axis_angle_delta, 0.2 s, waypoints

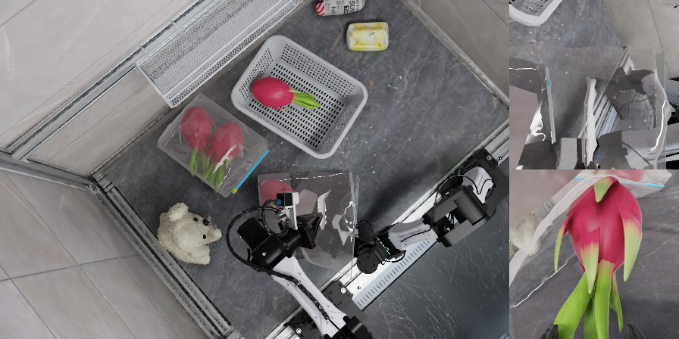R 191 158 46, 90 37 -20, 27 -87 -42, 46. L 225 156 226, -6 -90 -44, -46 -36 81, 2. Camera 305 304 1351, 11 -9 -99, -65 -76 0

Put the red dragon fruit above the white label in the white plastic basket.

right position: 2.2 1.6 -0.4; rotation: -0.13 -0.76 -0.64 4.8; gripper: 5.6
left position: 0.0 0.0 0.0; rotation: 0.48 -0.88 0.01 0.5; gripper: 0.0
